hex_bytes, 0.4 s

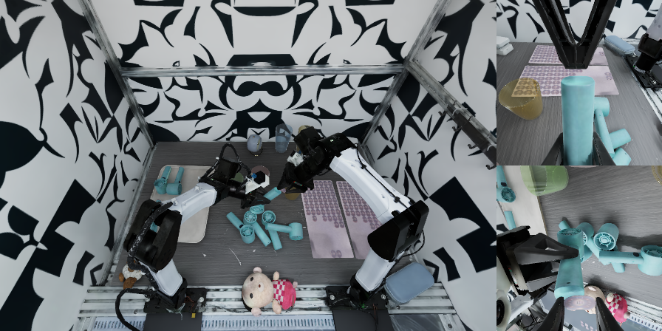R 124 647 416, -51 86 -2, 86 51 -10, 27. L 69 710 415, 92 38 -6, -5 -5 -100, 22. Camera 887, 0 78 62, 100 0 0

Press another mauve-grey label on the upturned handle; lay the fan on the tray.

8008008007FD80B7E9C56800800800800800800E11
